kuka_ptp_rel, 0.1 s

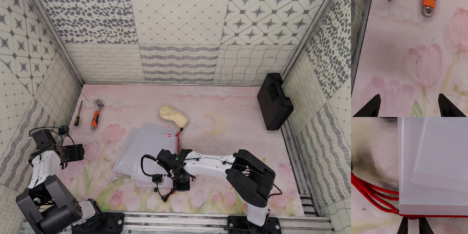R joints 62 106 66 -48 -1 -31, 154 -18 23, -1 4 -100, 100 4 -1, 12. L joints 37 75 44 -32 12 24, 259 450 90, 48 7 -87, 17 -99 1, 74. Camera -122 -17 946, 56 3 -83, 3 -100 -1

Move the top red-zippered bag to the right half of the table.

R: PTP_REL {A1 -0.05, A2 -0.76, A3 1.03, A4 -1.82, A5 -0.09, A6 -0.04}
R: GRIP(5.1)
L: GRIP(73.6)
